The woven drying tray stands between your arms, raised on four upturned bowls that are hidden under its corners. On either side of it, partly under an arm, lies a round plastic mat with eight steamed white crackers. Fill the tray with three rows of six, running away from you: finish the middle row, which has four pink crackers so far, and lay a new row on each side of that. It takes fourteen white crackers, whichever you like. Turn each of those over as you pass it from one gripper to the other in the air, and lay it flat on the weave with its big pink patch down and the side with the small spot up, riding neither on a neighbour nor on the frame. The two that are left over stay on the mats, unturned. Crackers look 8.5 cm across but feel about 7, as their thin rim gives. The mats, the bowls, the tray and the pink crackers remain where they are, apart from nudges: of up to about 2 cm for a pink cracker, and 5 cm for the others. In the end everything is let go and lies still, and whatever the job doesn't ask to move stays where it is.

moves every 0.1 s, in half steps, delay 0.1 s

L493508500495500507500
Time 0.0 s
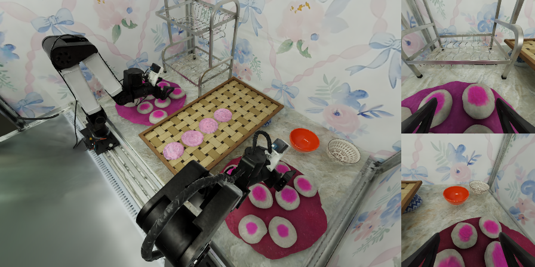C552 R568639330585528546550489414093 L458647445567528569571506430093

L487516501491500516500
L480512525484496526500
L476502551481494533500
L470498570475492539500
L465510563466494544500
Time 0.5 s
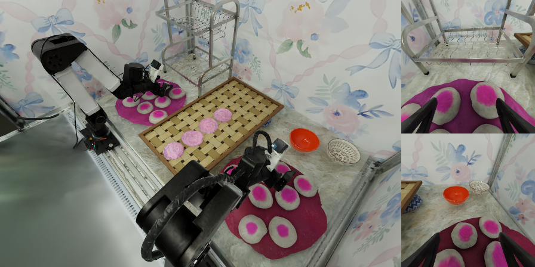C552 R568639330585528546550489414093 L455645454559538571574510434093

L451532541452498550500
L441544524444498551500
L430546509437500551500
L425548495431500549500
L417550482425500547500
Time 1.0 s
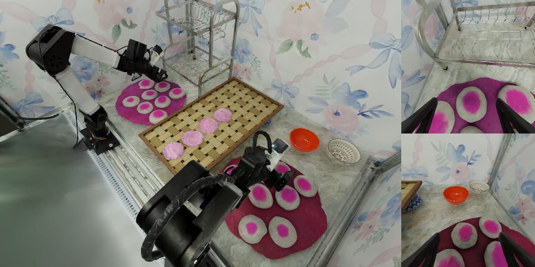C552 R568639330585528546550489414093 L445644467540568562576512437093

L415548471423500543500
L416542467424498537500
L418534466427496529500
L434518480444496519500
L449500493460494511500
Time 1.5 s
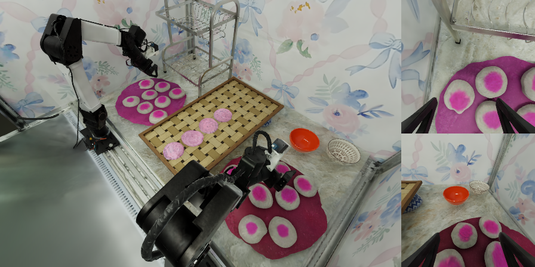C552 R568639330585528546550489414093 L430648471520592533579505439093

L465502487471496506500
L476508483478498504500
L486514478482502502500
L493510478487502501500
L499506484490504500500
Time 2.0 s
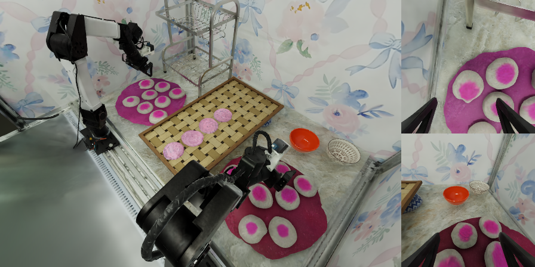C552 R568639330585528546550489414093 L425649471516595525581502442093

L500502486491502499500
L500502486491502499500
L501502488491502499500
L501502491494502498500
L501500496
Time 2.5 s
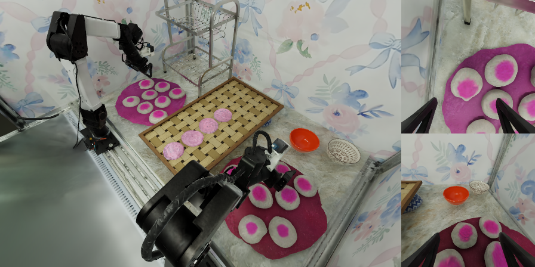C552 R568639330585528546550489414093 L425649470517596522581500441093

hold
hold
hold
hold
hold
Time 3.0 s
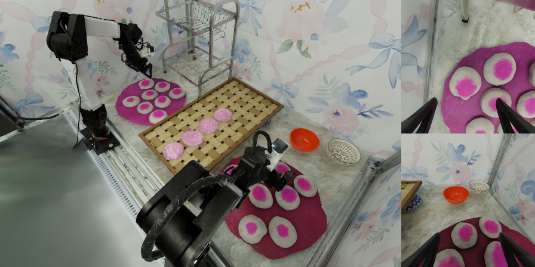C552 R568639330585528546550489414093 L425649469517596521581499441093

hold
L498522503504500505500
L495544507509498511500
L495574504502498514500
L490594500494498518500
L494584501491498516500
L494564501493498513500
L496538499497498508500
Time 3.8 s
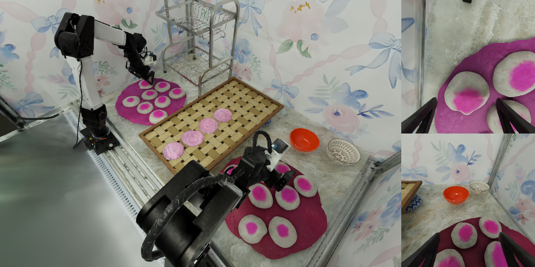C552 R568639330585528546550489414093 L424663470511598517580501441093

L496524499498498506500
L497516498
L495512497
L495510497
L495508497
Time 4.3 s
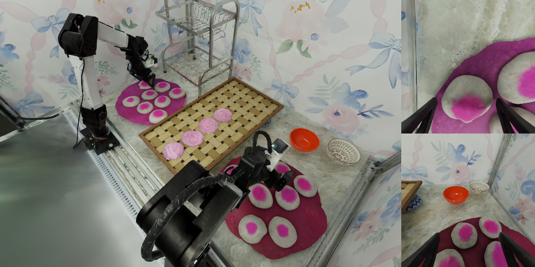C552 R568639330585528546550489414093 L424665470511598516581501441093

L495508497
L497508498
L498508496
L499508494
L499506494
L499504494
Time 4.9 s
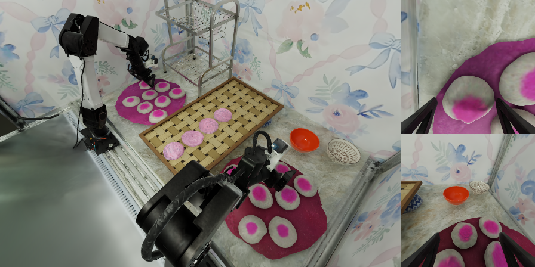C552 R568639330585528546550489414093 L424665471509598517580503441093

L499504494
L499504494
L499502494
L498502496
L498502496
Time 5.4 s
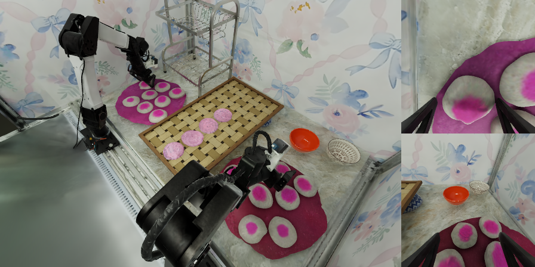C552 R568639330585528546550489414093 L424666471509598517581503441093

L498500496
hold
L498500499500500500461
L498500499500500500461
L498500499500500500479
L497500500502500501489
L498500499500500500490
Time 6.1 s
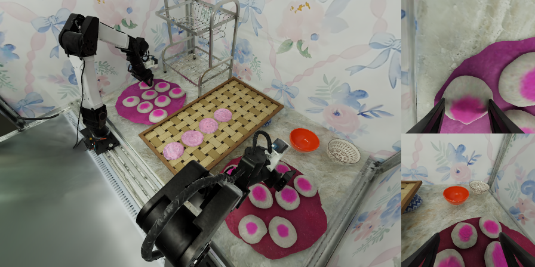C552 R568639330585528546550489414093 L424666470509598517581503441064

L500500500500500500490
R486494512507494507500 L503470502510500497490
R471490526512488514500 L509440504517502493490
R456472552525478530500 L532388510536498481490
R441450579537470544500 L558342519552494468490
R434438596543466557500 L583328508560490454490
R426442600540466568500 L596336497560490444490
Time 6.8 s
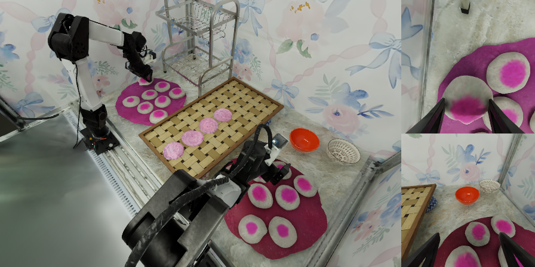C552 R562632340574531560560510421093 L428650468517593534582506443064

R416460593530466578500 L601362476548490436490
R408472584521468584500 L605374467542494431490
R402472575515472589500 L608378459534496426490
R400472568508476592500 L609374455531500422490
R400476561501480594500 L608374449525502417490
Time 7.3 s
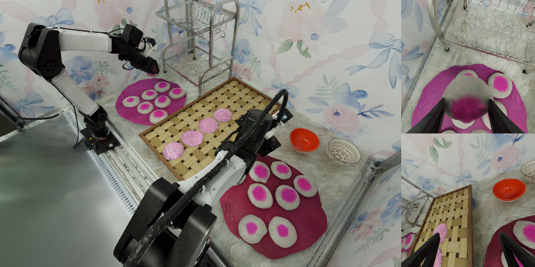C552 R549618358544544579561550438093 L445634456543574552583489446064

R400486554495482597500 L605374442520506416490
R397490544487484597500 L601376434513510416490
R394488538483486596500 L598376428509514415490
R394482532479488595500 L591378420502516415490
R391480528474490595500 L588380415498520417490
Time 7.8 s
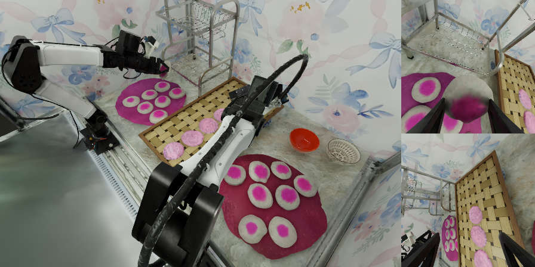C552 R534610370508559581533575442093 L461624440571550549570458442064

R392480521470494594500 L578382411492522418490
R390480517465494593500 L574380407488526420490
R388480509459496591500 L565382402483530424490
R389478507458496590500 L562382397479532426490
R387478500453498587500 L554384391477534429490
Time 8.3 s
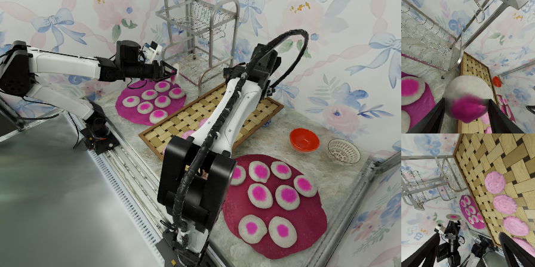C552 R518602378473565571496573432093 L474617421591528531541429443064

R387478496448498586500 L546386388473536431490
R389480497447498580500 L537392386471538437490
R392480496447496578500 L530396386470540442490
R405472499461494558500 L521414399477536454490
R417462502477492540500 L514432412482532463490
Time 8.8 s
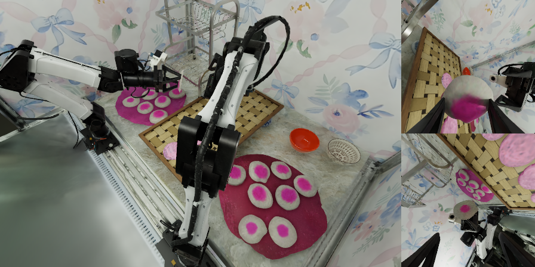C552 R502597384444562555472549417093 L482610399599509506511411456064

R429470496484490526500 L508438434492524470490
R436484493488488516500 L504438446497520473490
R455500490488492513500 L502436467503514475490
R471510492487494511500 L500440480505510476490
R483510493489496509500 L499442487505506479490
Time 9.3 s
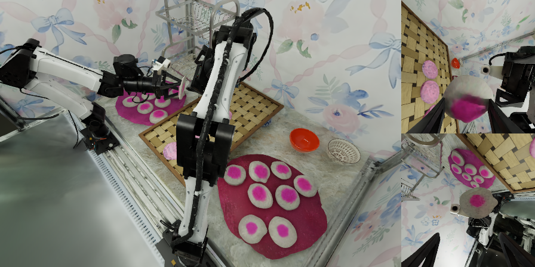C552 R493592384437559551472545415093 L483609391600505497503408461064

R487508493490498507500 L498444489505506479490
R487506493493498507500 L500446490505506479490
R487502491493498507500 L500446490505506479490
R487502493495498507500 L499450492506504482490
R489502495497498505500 L499458494503502485490
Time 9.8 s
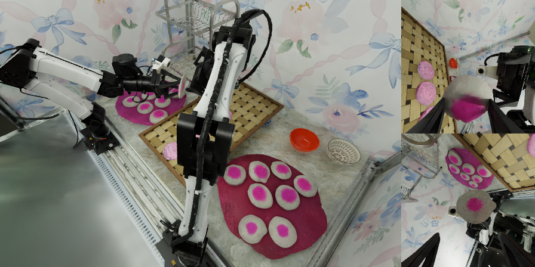C552 R492593384436559549472541413093 L483607390600500495498408461064

R494502498 L499468494503502490490
R497502498 L500474497503500492490
L500480500
L502488501
L502496501
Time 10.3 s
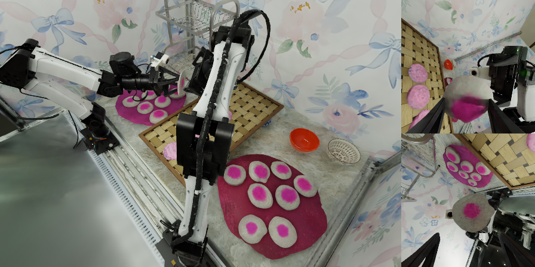C552 R491593384435558548472541413093 L483602389600495494493409460064

hold
L500504503
L500504503
L500504503
L500504503
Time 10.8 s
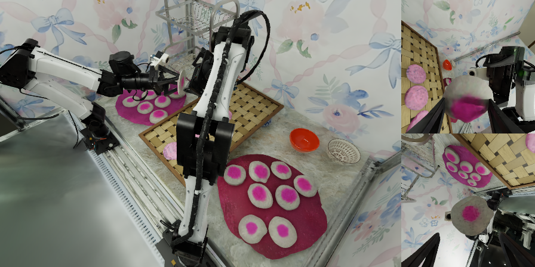C552 R491594383435559548472540413093 L483602389600495494493409459064

L500504503
L500504503
L500504503
L500504503
R489512509498492503500
R474524519495486504500
R460540525491482506500
R451550527491480506500
R460540518492484504500
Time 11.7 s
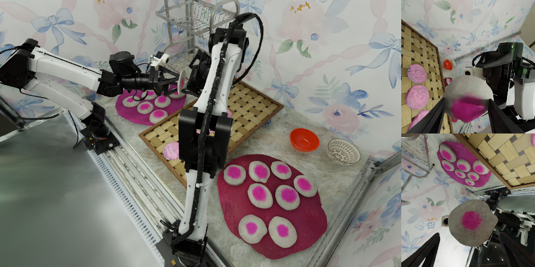C552 R486600387430559540476534409093 L483602389600496494494409459064

R471524513498488503500
R484508508502492501500
R491500506503494500500
R495498504
R498500503
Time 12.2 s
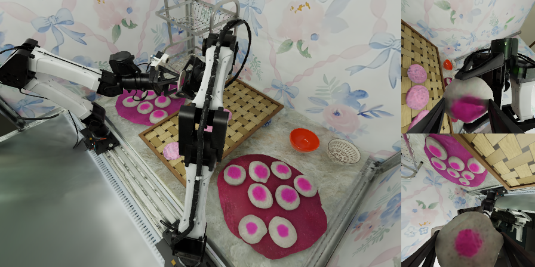C552 R482603389428559536480532407093 L483602389600496494494409459064

hold
hold
R499500502502498501461
R499500502502498501461
R499498502502498501480
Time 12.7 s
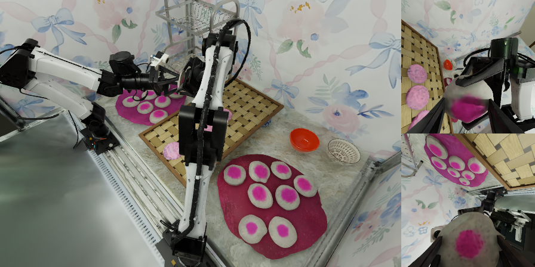C552 R482603389428559536481533407071 L483602389600496494494409459064

R499498502502498501483
R500498500502498501484
R498498499502500501485
hold
hold
